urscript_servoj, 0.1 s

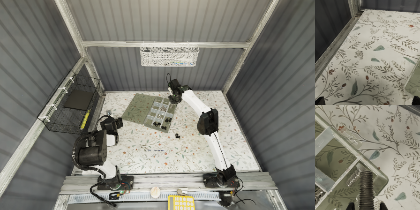R joints 26 145 142 -60 12 -1, 548 -79 112, 49 1 -87, 35 -92 18, 26. L joints 8 93 25 43 -13 0, 389 393 81, 85 33 -42, 33 -94 -9, 94. Camera -129 71 877, 63 -1 -77, -2 -100 0
servoj([0.4458, 2.5251, 2.4734, -1.0404, 0.2044, -0.0168]) # right
rq_move(183) # right
servoj([0.1314, 1.6223, 0.4351, 0.7555, -0.2220, -0.0044]) # left
rq_move(0) # left

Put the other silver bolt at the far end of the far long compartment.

servoj([0.4487, 2.5963, 2.6029, -1.1233, 0.1903, -0.0080]) # right
rq_move(255) # right
